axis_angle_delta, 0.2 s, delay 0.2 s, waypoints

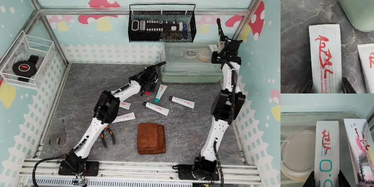R 624 -452 226, 81 -3 -59, -2 -100 2, 29. L 529 -63 21, 53 -25 -81, -38 -93 4, 33. Camera -167 -17 970, 56 2 -83, 3 -100 0

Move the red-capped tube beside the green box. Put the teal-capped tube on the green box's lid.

right position: 0.8 0.6 -2.4; rotation: 0.55 0.14 0.82 3.1; gripper: 4.7
left position: 0.1 0.5 -1.9; rotation: 0.88 -0.20 0.42 2.7; gripper: 5.6
